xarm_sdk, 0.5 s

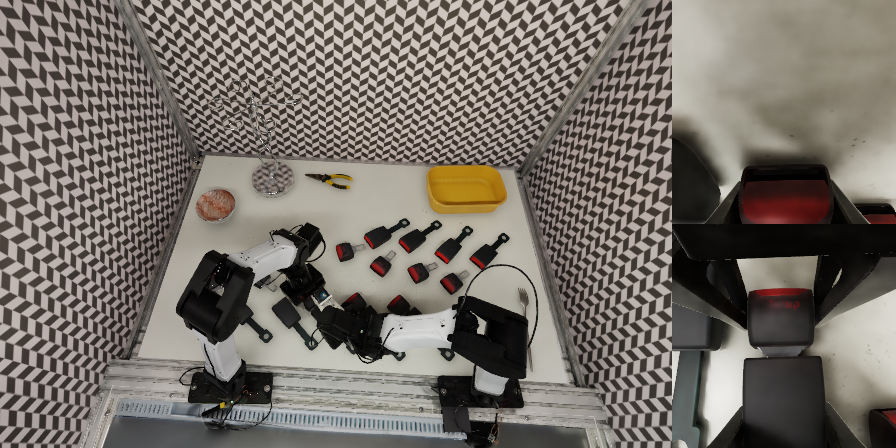R 172 71 20, 46 43 -77, 67 -74 -1, 49. L 227 124 20, -20 -20 -96, 67 -74 2, 50. Camera -117 49 971, 53 0 -85, 1 -100 0
right.set_servo_cartesian([171.7, 71.5, 20.2, -179.2, -39.3, 41.8])
right.set_gripper_position(437)
left.set_servo_cartesian([227.1, 124.4, 19.8, 179.1, 16.4, 42.1])
left.set_gripper_position(449)

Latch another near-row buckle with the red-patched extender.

right.set_servo_cartesian([172.7, 72.3, 30.1, -179.2, -39.6, 41.6])
right.set_gripper_position(570)
left.set_servo_cartesian([225.1, 122.0, 27.8, 178.9, 17.2, 42.0])
left.set_gripper_position(575)
